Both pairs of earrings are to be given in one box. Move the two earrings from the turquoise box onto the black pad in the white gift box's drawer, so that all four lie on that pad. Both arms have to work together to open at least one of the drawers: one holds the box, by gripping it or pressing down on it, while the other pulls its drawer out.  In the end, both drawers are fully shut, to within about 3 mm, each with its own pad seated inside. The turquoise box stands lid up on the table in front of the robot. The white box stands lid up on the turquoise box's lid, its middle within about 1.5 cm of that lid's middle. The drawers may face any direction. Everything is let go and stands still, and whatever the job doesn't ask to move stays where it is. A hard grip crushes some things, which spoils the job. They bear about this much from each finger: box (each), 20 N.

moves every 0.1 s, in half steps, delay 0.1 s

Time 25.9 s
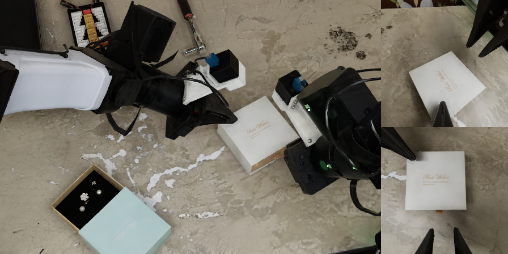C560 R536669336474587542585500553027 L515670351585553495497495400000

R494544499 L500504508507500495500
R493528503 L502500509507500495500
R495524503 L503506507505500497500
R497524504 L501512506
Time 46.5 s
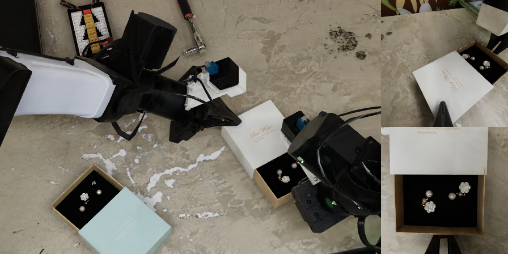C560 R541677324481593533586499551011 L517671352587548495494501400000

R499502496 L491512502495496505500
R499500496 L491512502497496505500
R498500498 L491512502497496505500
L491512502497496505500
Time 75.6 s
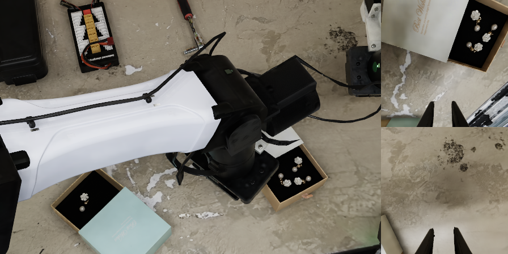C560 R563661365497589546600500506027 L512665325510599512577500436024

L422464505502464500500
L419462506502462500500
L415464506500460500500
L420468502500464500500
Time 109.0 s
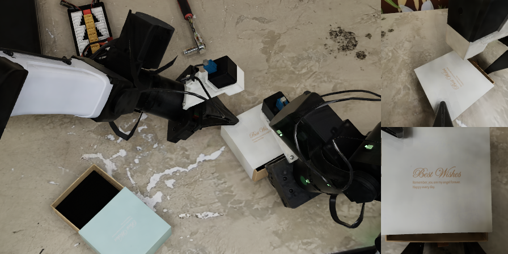C560 R534680335480589540587498550049 L516671352587549497496500400000

R480480518506500509500 L496508497
R480480518506500509500 L496508497
R480480517507500507500 L498508498
R485484513505500505500 L496508497
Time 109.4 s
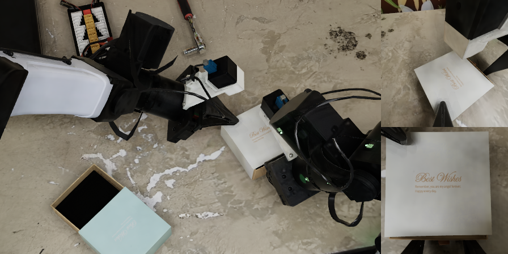C560 R533679336478589541587499550049 L516671352587549497496500400000

R490490508 L496508497
R497498504 L496508497
R497496504 L496508497
R497496504 L496508497
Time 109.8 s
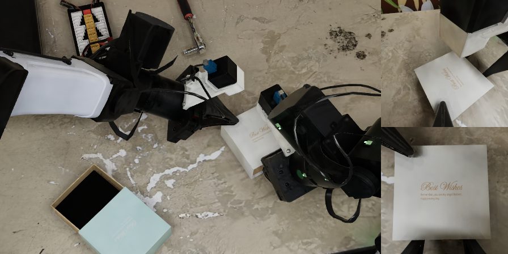C560 R532678337477588541587499550049 L516671352587549497496500400000

R497496504 L498508498
R497496504 L498508498
R497496504 L498508498
R499496504 L496508497
R499496504 L496508497
R497496504 L496508497
R497496504 L498508498
R500484498 L498496498
R505472493 L498482498
R506448491 L498456498497500504540
R508432489 L496430497497500504540
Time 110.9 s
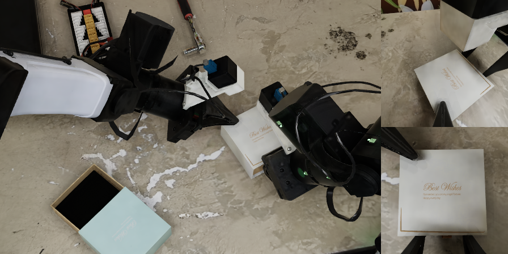C560 R532675337476587542586500550049 L516671352587550497496499400007

R511430488498500498460 L485420495499504506535
R516438483495500493460 L475406491504510503511
R517478465490492488470 L460402494510518500506
R511506455491484484491 L455390503519524496500
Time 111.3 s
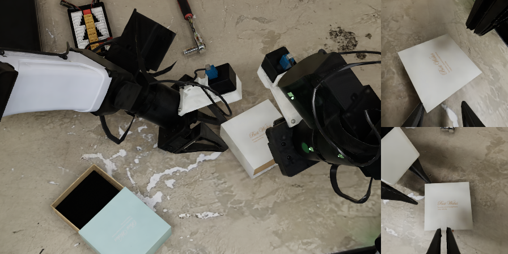C560 R528659340469582549586503551005 L511674346579561490497488401048

R496524448494472489500 L444392507524528494500
R481526449502462492500 L434400505523530496500
R471528451505456497500 L429406496523534498500
R465534450506452499500 L428408494525536499500
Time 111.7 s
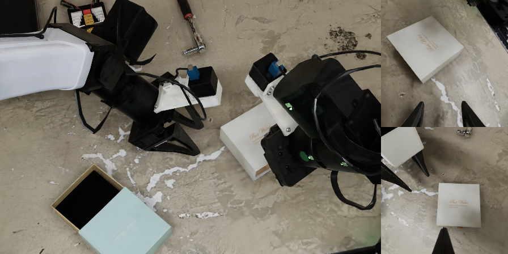C560 R524656335462580546578502562000 L500671344570568481486487402048

R479538461503464496500 L451410500524528493500
R477534463502466498500 L449414500526528493500
R472532464504464501500 L443418501527528495500
R475532462502464500500 L445418508527526495500
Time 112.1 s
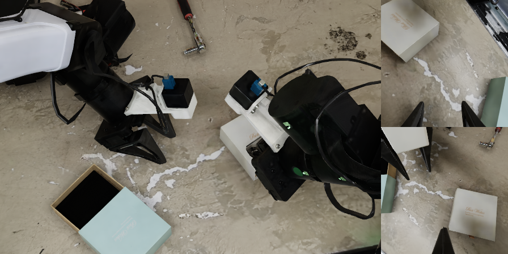C560 R518656331452576543566500575000 L488670339561574471472486405048

R473534460502462500500 L437420508529526498500
R467532459502460502500 L433422507531528498500
R471534460502462502500 L440426506529526498500
R469534459501460504500 L436430506531526498500
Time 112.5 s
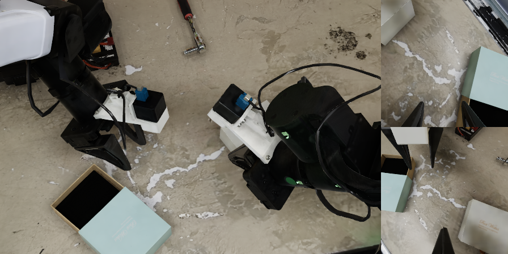C560 R512656328441571538554499584000 L476668336550580466460486409048

R468534457501458504500 L430436502531528500500
R470534457500460502500 L438438504531524500500
R463532452501454506500 L431448499528526502500
R457532449500450508500 L428456494530526504500
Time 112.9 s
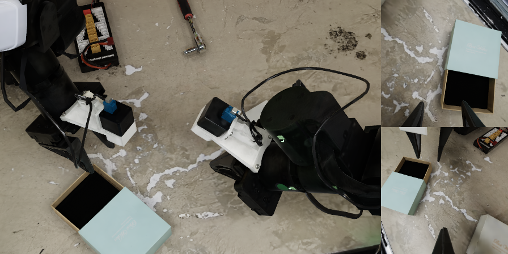C560 R505656325432567530539499592000 L465666333539585465448489415048

R471534453499458506500 L447460500525520499500
R467528451498456508500 L458468506525516497500
R463526448500452512500 L467476512525514495500
R454524444499446514500 L473486513524510493500
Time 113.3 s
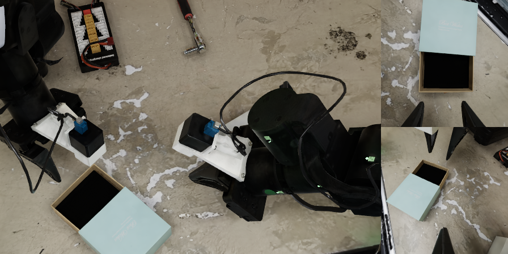C560 R498657321424563518522499598000 L455666329529589464439488422048

R453526440497442516500 L482490521526506491500
R455522440496442518500 L496488532527502487500
R457518440496444520500 L507486538527500485500
R469522451497454516500 L512480543526496483500
